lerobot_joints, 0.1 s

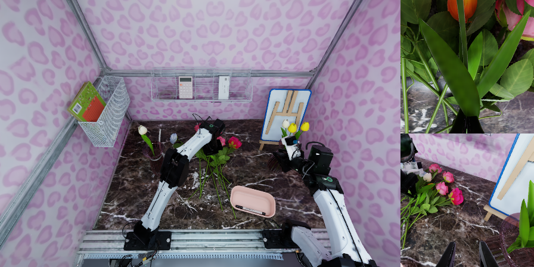R joints -13 52 44 -24 -31 -21, 305 -283 243, 82 33 -46, 40 -91 5, 26. L joints -35 142 132 -71 3 -48, 416 -6 66, 9 -14 -99, 20 -97 16, 4. Camera -103 68 885, 63 0 -77, -1 -100 -1
{"right_j1.pos": -12.9, "right_j2.pos": 52.3, "right_j3.pos": 44.0, "right_j4.pos": -23.5, "right_j5.pos": -31.0, "right_j6.pos": -20.7, "right_grip.pos": 28, "left_j1.pos": -35.2, "left_j2.pos": 142.0, "left_j3.pos": 132.4, "left_j4.pos": -70.8, "left_j5.pos": 3.5, "left_j6.pos": -47.5, "left_grip.pos": 4}

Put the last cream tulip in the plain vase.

{"right_j1.pos": -5.4, "right_j2.pos": 59.5, "right_j3.pos": 50.7, "right_j4.pos": -37.1, "right_j5.pos": -35.0, "right_j6.pos": -32.0, "right_grip.pos": 29, "left_j1.pos": -35.0, "left_j2.pos": 139.6, "left_j3.pos": 131.8, "left_j4.pos": -69.6, "left_j5.pos": 3.3, "left_j6.pos": -47.8, "left_grip.pos": 0}
